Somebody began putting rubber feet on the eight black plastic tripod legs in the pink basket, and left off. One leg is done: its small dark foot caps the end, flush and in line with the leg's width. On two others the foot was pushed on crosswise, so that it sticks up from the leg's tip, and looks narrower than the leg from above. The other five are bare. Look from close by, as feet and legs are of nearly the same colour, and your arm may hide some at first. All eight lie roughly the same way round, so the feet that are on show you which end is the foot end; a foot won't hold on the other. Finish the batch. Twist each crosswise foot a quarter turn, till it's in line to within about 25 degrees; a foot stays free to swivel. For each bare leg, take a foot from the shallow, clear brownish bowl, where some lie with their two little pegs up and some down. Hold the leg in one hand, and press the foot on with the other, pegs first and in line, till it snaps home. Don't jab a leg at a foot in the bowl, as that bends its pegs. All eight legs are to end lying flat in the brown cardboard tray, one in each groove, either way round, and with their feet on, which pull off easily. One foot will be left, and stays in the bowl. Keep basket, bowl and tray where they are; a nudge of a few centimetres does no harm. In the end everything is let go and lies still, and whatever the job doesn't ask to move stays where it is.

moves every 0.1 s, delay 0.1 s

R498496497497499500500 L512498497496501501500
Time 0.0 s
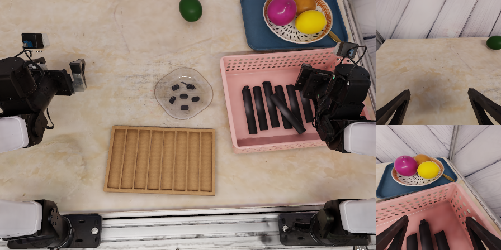C568 R590659351524547585597496475095 L424653353507544590600494495095

R496491495494498501500 L523497494491501502500
R493481490488495502500 L542492489484502503500
R491471489485493503500 L554486487479501505500
R487471483478491503500 L558489483474499506500
R483481474472490504500 L556500476469497507500
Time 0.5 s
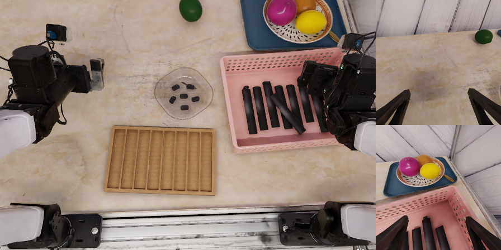C568 R589650349521553582597496478095 L440649352513554583599496488095

R480493464466489504500 L551513470465496509500
R479499458464489504500 L548519468464495510500
R476501453464488504500 L548522467463495511500
R473500451465488505500 L548520466464495512500
R471502448465488505500 L548515466466496512500
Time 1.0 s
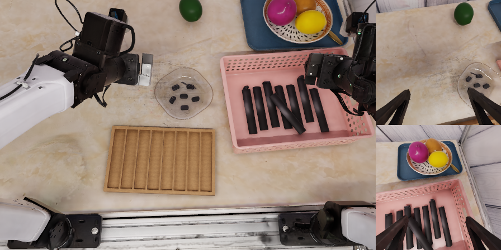C568 R584641341511577563599493490095 L469648348513581558599496484095

R471504447466488505500 L548512465467496512500
R473507448467488504500 L546511464467497512500
R475506449469489504500 L547510463467498512500
R480503457474491503500 L535510464470498510500
R484501465479493503500 L522509466474498510500
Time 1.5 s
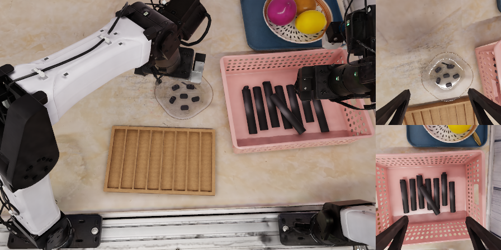C568 R576641327503593537600495504095 L494650344507595530598498483095

R490500475486495502500 L503506470481497509500
R493500482491497502500 L494503477487497507500
R495498488494498502500 L490502481491498506500
R496497493496498501500 L493501486494499504500
R496497495497498501500 L495500490496499503500
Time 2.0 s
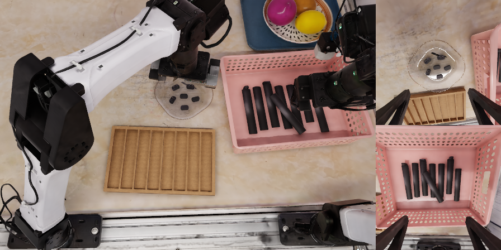C568 R573641319500598522600498509095 L501652338503599512599499484095

R496497496498498501500 L496500492496499503500
R496498496 L497500493497499502500
R498499497 L499500495
R499499499 L500502497
L500502499
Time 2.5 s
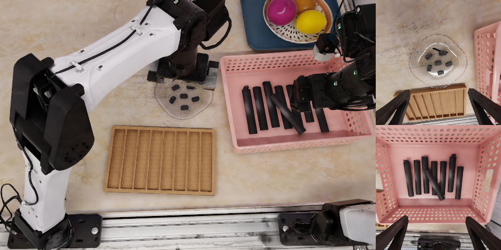C568 R572641318499598519599499510095 L500652336501600509599500485095

L500502500
hold
hold
hold
R499506503501494500460 L501502501500494500460
R497512507503488501460 L501502501500489500460
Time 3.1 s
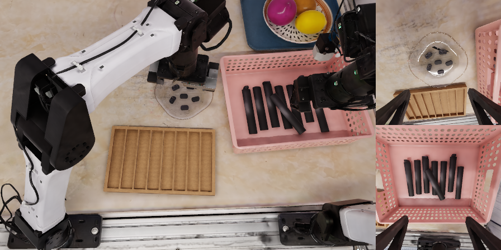C568 R572640318499598519599499511086 L500652335500600508599501485086

R495523512505477502460 L500504502499476499460
R494534516507469502480 L500504501498465499469
R494542518508465503489 L499505501498456499478
R494544521509465503500 L499506500497451499493
R495545519509475503500 L497506499496449499500
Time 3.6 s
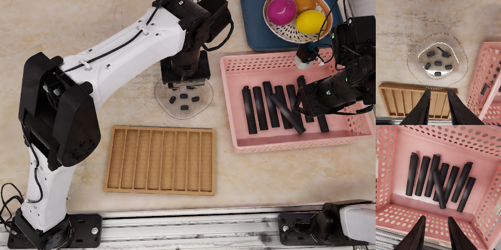C568 R570651321490598520592501540037 L500654336499600506598499519026

R496546516508484502500 L497506499496448498500
R498539511507492501500 L496505499496447498500
R499532510506497501500 L496506499496446499500
R500522510506499501500 L496506500496446499500
R501517508505500501500 L495507500495446499500
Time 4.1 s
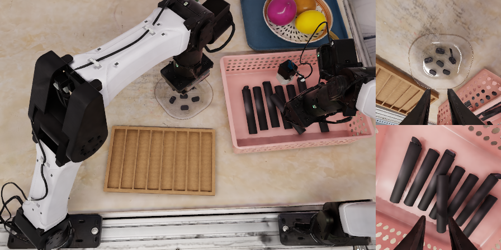C568 R569667323485597521583500556037 L501657336500600502570499571026

R501511505504500501500 L494519504496456499500
R501507503 L494531509496466500500
R501505501 L494539510497478500500
R501505499 L494543507498487501500
R501505498 L495535504499493501500
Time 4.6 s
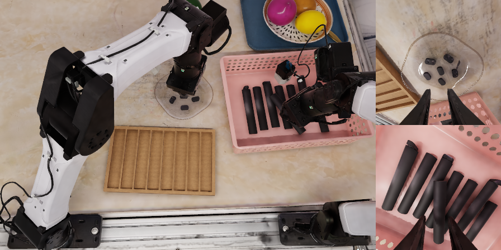C568 R569669325485596525583498556037 L501665338501600499533501594026

R501505497 L497524504500496500500
R501505497 L497513504
R501503498 L496508501
R501502499 L494506500
L493506498
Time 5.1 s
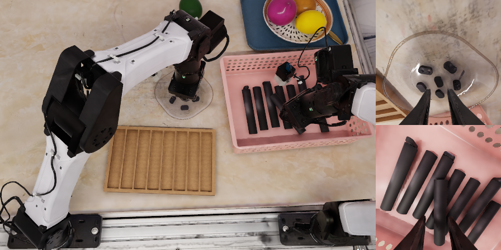C568 R569670325484596525583499556037 L502672339502600500529500596026

L492506498
L492506498498499502500
L493505498
L494503499
L497502499
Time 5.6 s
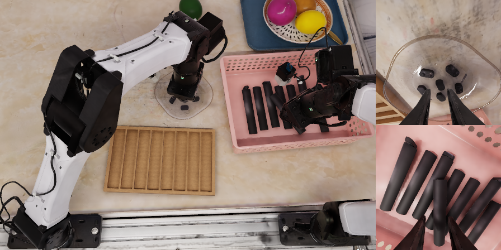C568 R569671325484595525583499556037 L500673339501600499529501596026

hold
hold
hold
R501501501 L501501502500497500500
R502501503 L502501504500494500500
R501504503499501500500 L502503504500494500500
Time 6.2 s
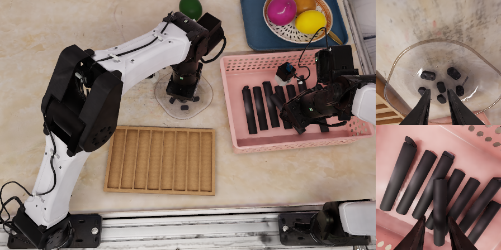C568 R569671325484596525583499556037 L500674339500600498527502596026

R500505503 L502503504500495499500
R500504504 L502501504501496499500
R500504504 L503501504501498499500
R500506503 L503503503
R500507501 L502505503
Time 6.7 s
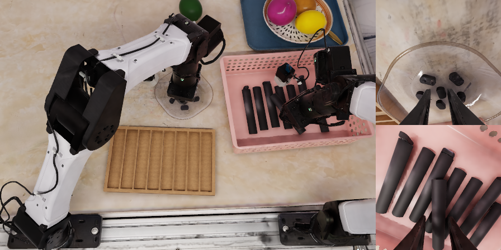C568 R569673325485596524583500555037 L499676339499600497523503597026

R500505501 L502505503
R500502502 L502505503
R500500503 L502505503
R500500502 L502505503
L502505503
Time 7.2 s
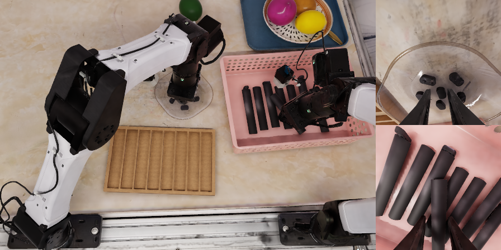C568 R569674325485596524583499555037 L499676339499600497522503597026

L502504503
L502504503
L502504503
R500500500500500500487 L502504502
R500500500500500500487 L502504502
R500500500500500500470 L502504502501500499474
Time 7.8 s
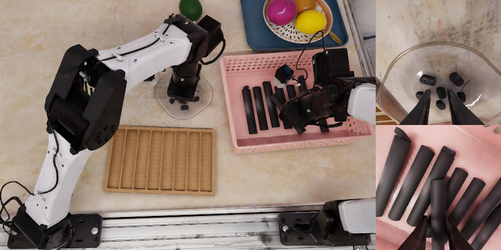C568 R569674325484596525583499555028 L499676339499600497522503597026

R500500500500500500476 L502504502501500499474
R500500500500500500481 L500504498499500500489
R501500500500500500481 L500504497499500500490
R501500500500500500481 L500504497499500500490
R500487500502500501490 L500492497
R500474501505500503490 L499480497
R494451502509500505490 L495460498503510495490
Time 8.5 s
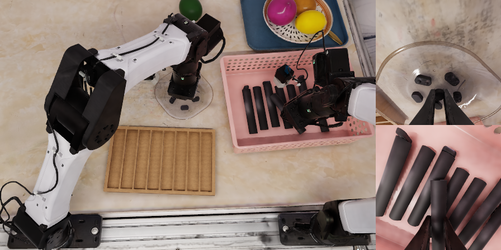C568 R569674325484596525583500555020 L500676340501600499522501598011

R487433505513500508490 L492440498508521489490
R471435508514487514490 L489421497512530483490
R459446507513475519490 L492405500517536478490
R444465505511463522490 L499411501520539475490
R434473504511457524490 L502428496519541476490
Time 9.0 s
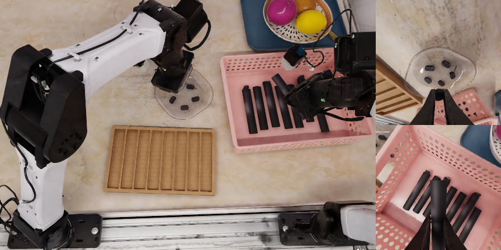C568 R563655329468587537578502563020 L496658340515599506542488590011

R427474507513454525490 L505443491518543478490
R423471509516453526490 L508447491519543478490
R423467511519454528490 L510443490520544476490
R425465511520455528490 L511438489522544474490
R437467508518461525490 L511435488523544473490
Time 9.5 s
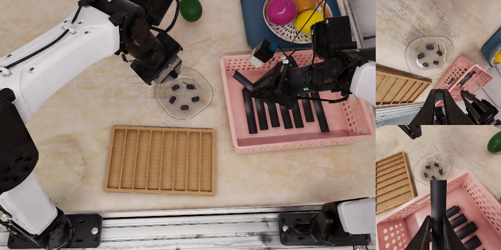C568 R539650331431570517534511593020 L495643338543590510570461560011

R449470505515468521490 L511436485523544473490
R468476499511479515490 L518445484521541475490
R481482495506487510490 L524452483520538477490
R489487492503492507490 L532465485517527482490
R492489494502495505490 L535479489513518487490
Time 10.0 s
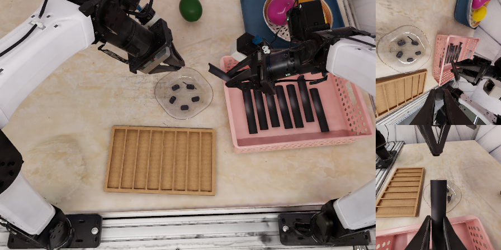C568 R525645335416554503505502600020 L499630336566575501573434519011

R493491495501496504490 L528486492509511491490
R493491495500496503490 L519489493506508494490
R494492496500497503490 L510488496505505495490
R495494498 L506485497505504496490
R498498498 L506485496505504496490
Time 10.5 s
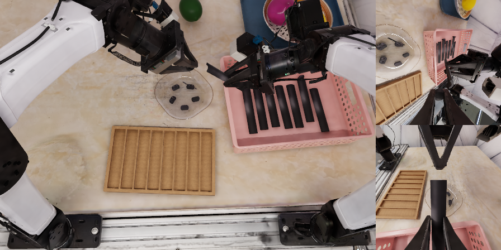C568 R523642334414551500501501600020 L505630335571571499571430509011

L505485496505504496490
L505485496505504496490
L504486496504503497490
L503488497503502497490
L501488498503501498490
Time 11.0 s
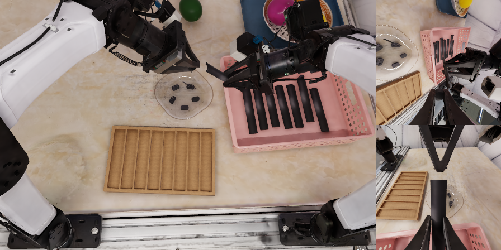C568 R523642333414550500500501600020 L506629334572570498570428505011

L500490499503500498490
L500493500
L500497501
L500502501
L500503501
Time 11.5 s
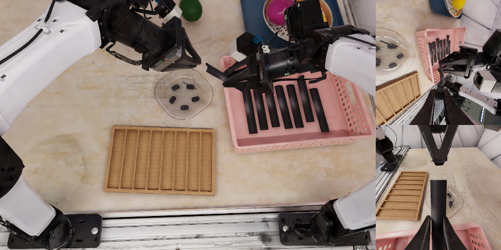C568 R523642333414550500500501600020 L507625334573568500568427502011

L500503500
L500503500
L500503500
L500503500
L500503500
L500503500
L500503500
L499503500
L499503501
L499503500
L502502499
L505501499499500502490
L507501498
L506500499
L505501502
L504502504
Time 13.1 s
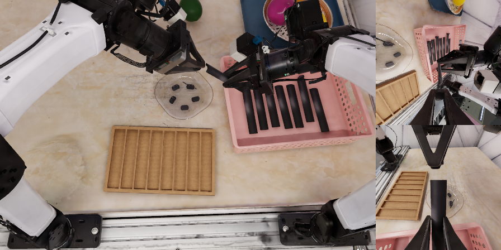C568 R523642333414551500500501600020 L509626332573568499568427502011

L503501505
L502500505
L502499505
L501499505
L501499505
L501498505
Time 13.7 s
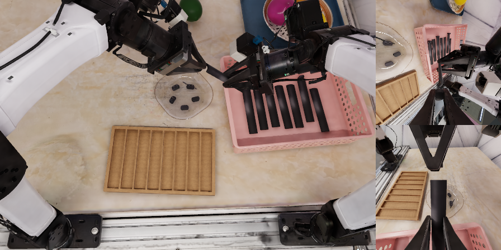C568 R523642333414551500500501600020 L509627332573569499569427503011

L501499504
L501499502
hold
hold
hold
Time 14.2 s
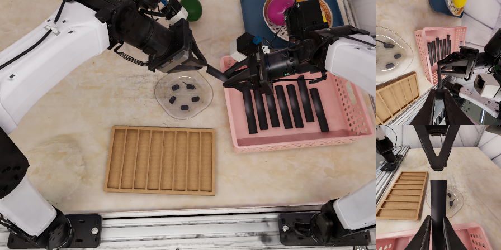C568 R523642333414551500500501600020 L509626333572569500569428502011

hold
L501501499
L503502499500500501490
L503503499
L503503499
L501502500
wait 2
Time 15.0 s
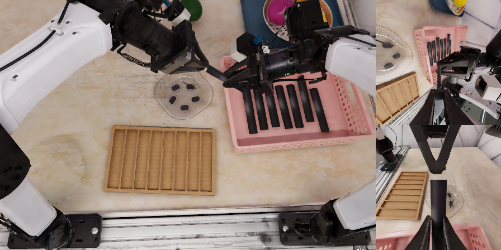C568 R523642333414551500500501600020 L511627333572570500570428502011

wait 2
L501502500
L501504499
L502505499
L503506499
L502506499
L500506499
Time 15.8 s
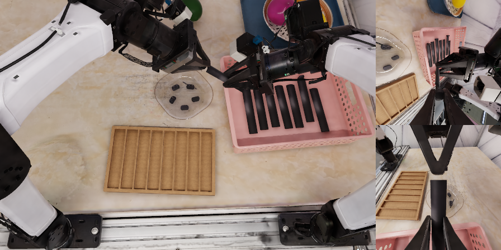C568 R523642333414551500500501600020 L512626333572569501569428501011

L499506498
L499506498
L499506498
L499506498
L498506498
L498505498
R499498501 L498504498
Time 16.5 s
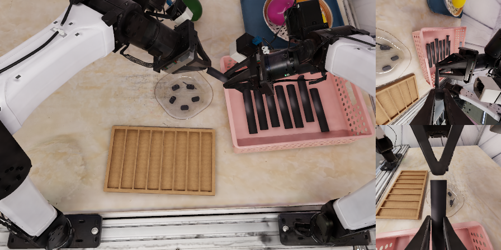C568 R523643333414552500501502600020 L512627334572569501569428501011

R499497501 L498503499
R499497501 L499503499
R499497501 L499502499
R499497501 L499503499
R499497501 L499502499
R499497501 L499502499
R499497501 L499502499
R499497501 L499502499
R499497501 L499502499
R499497501 L499502499
R499497501 L499502499
R499497502
R499497501
R499497502
R499497501
R499497501
R499497501 L497499500
R499497501 L494497500
R499498501 L493496500
R499498501 L492496500
R499498501 L494497500
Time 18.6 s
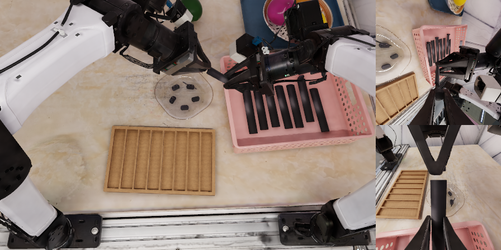C568 R524643333415552500501502600020 L512627333572569499569428502011

R499498501 L497498501
L500496501
L500497501
L500497501
L500497502
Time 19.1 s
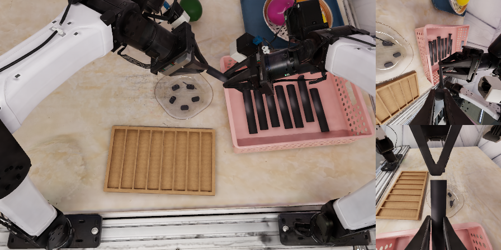C568 R523642333414551499500501600020 L510628332572570498570428504011

L500497502
L500497502
L500497501
L500497501
L499497501
L499497501
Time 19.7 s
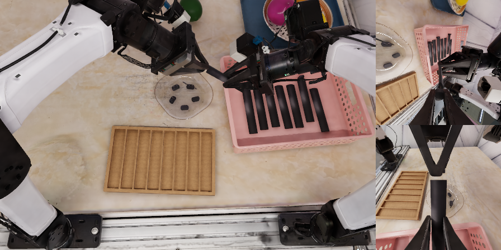C568 R523642333414551500500501600020 L511628333572569499569428504011

L499497501
L499497500
L499497500
L499498500
L500498500
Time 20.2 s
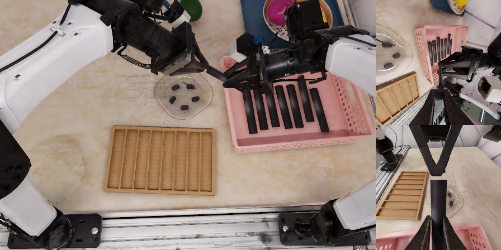C568 R523642333414551500500501600020 L511628333572569499569428503011

L500498500
L500498500
L500498500
L500498500
L500498500
L501498500
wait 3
L500498500
hold
hold
L500497500
L500496500
L500496500
L501496501
L501496501
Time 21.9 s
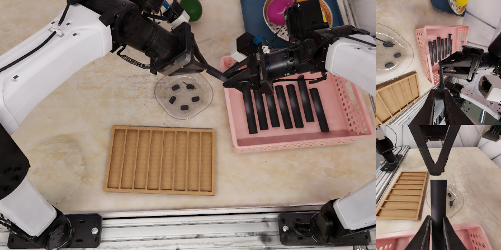C568 R523642333414551500500501600020 L510628332572570499570429503011

L501496502
L501496502
L501496502
L501496502
L501496502
L502496502
L502497502
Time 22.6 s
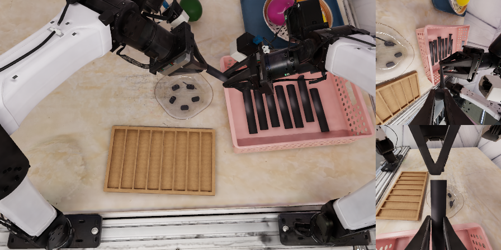C568 R523642333414550499500501600020 L510628332571570499570429503011

L502497502
R501502501 L502498501
R501502501 L502498501
R501502501 L501499501
R501503500 L501499501
R501503500
R501503500
R501503500
R501503500
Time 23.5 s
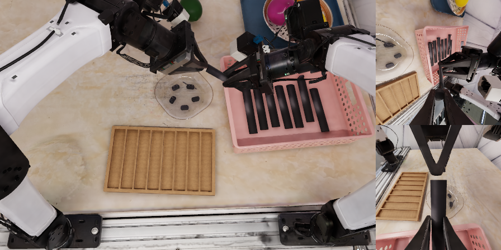C568 R523642333413550499500501600020 L510627333571570500570429503011

R501502500
R501502500
R501502500
hold
hold
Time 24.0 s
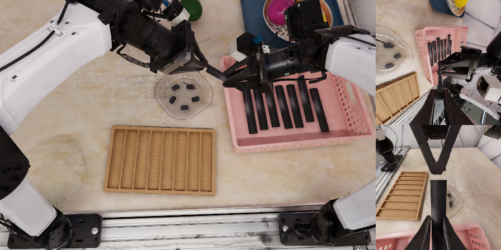C568 R523642333414550500500501600020 L510627333572570500570428502011

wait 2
L501500500
hold
L501501500
hold
L502502501
L502502501
L502503501
L503503500
L503504500
L503505500
L503505500
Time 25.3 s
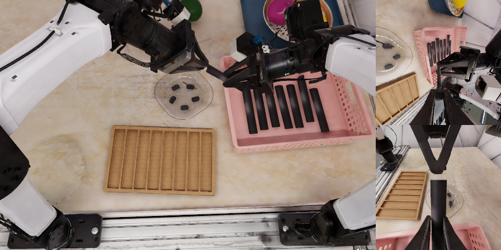C568 R523642333414551500500501600020 L511627333572569501569428502011

L503505499
L503505499
L502505499
L502505499
L502505499
L502505499
L501503499
hold
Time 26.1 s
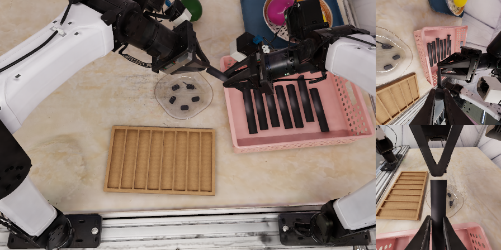C568 R523642333414551500500501600020 L511627333572569500569428502011

hold
hold
R494489499503497504490 L505509496498501501490
R489480499505495508490 L509516494497502502490
R485473498507494511490 L511520492496502502490
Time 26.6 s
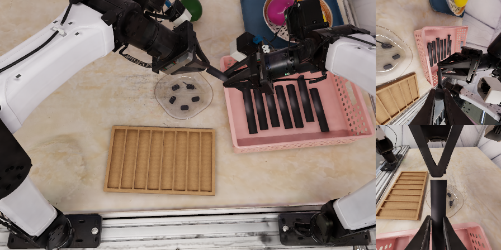C568 R523642333414551500501501600020 L511628333572570500570428503011

R485473498507493512490 L510519492497502502490
R482467497508492514490 L510520491496503502490
R480462496510491516490 L510523489496504503490
R478458495510490518490 L510524488495504503490
R476455495511489519490 L511525487495504503490
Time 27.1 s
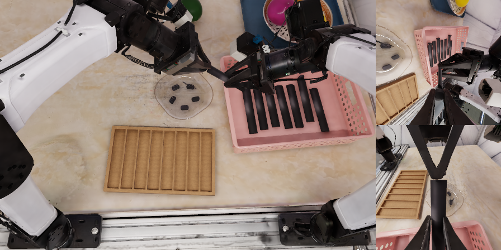C568 R524642333415552500501502600020 L512629333572570500570428504011

R475452494512488520490 L511526486495504503490
R474450494512487521490 L511528485494505503490
R473447493513487523490 L512529484494505504490
R471444493514486524490 L512530484494505504490
R471444493514486524490 L512530484494505504490
R471444493514486524490 L512530484494505504490
R471444493514486524490 L512530484494505504490
R471444493514486524490 L512530484494505504490
R471444493514486524490 L512530484494505504490
R471444493514486524490 L511530484494505504490
R471444493514486524490 L511529484494505504490
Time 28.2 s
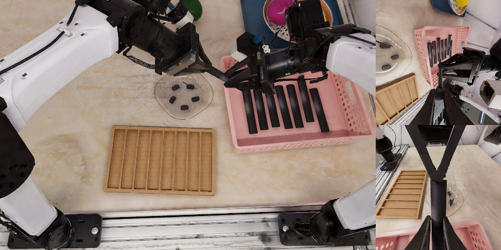C568 R524642333415552500501502600020 L512629333572570499570429504011

R471444493514486524490 L510528484494505504490
R471444493514486524490 L510528484494505504490
R471444493514486524490 L515538481491507501490
R471444493514486524490 L520547478489509498490
R471444493514486524490 L525556475486511495490
R469442492514485525490 L528561470484513494490
R465437492515484528490 L524554469485512497490
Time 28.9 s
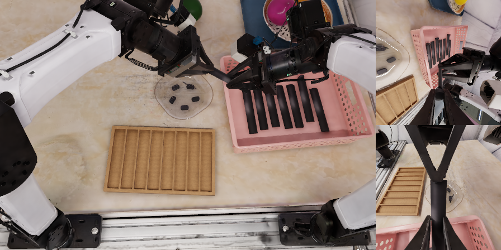C568 R526645334417556501503503600020 L514633334575566497566425503011

R460430491516483531490 L520547468487511500490
R456425492518482534490 L517541467488510503490
R455424491518481535490 L516539467489509504490
R455424491518481535490 L511530470491507507490
R455423491518481535490 L505522474494505510490
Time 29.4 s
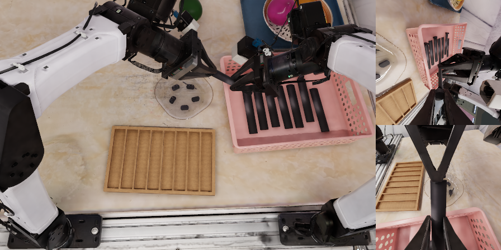C568 R528648334420560501506505600020 L516636335578562494562422504011

R455424491518481535490 L501512477496502513490
R455424491518481534490 L496504479499500515490
R456426491518482533490 L498506479499501513490
R460429491517483531490 L500512480498502510490
R464433491516484528490 L504516481496503508490
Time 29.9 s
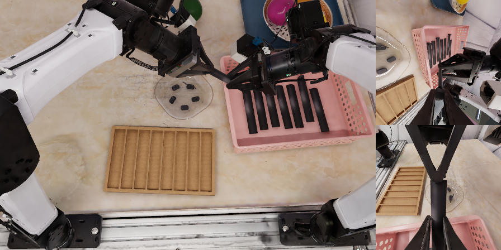C568 R525645334416555500502503600020 L514632334574568498568427504011

R466435491515485527490 L506519481495504506490
R467435491515485527490 L507519481495504506490
R467436491515485526490 L507520481495505506490
R467436491514485526490 L507520481495505506490
R467436491515485526490 L507520481495505505490
